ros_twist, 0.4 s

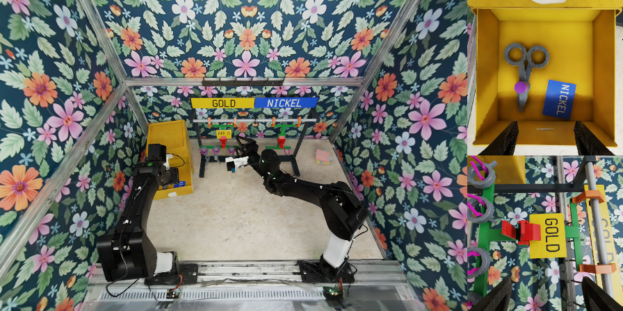R 445 39 281, 80 60 6, -4 -4 100, 71. L 329 340 184, 44 9 -89, 19 -98 0, 54. Camera -117 68 886, 63 -1 -77, -1 -100 0

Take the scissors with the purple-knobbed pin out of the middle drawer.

right_twist: {linear: {x: 0.000, y: 0.000, z: 0.000}, angular: {x: 0.00, y: 0.00, z: 0.00}}
right_gripper: {position: 0.072}
left_twist: {linear: {x: 0.018, y: 0.030, z: -0.020}, angular: {x: 0.10, y: 0.09, z: -0.04}}
left_gripper: {position: 0.038}
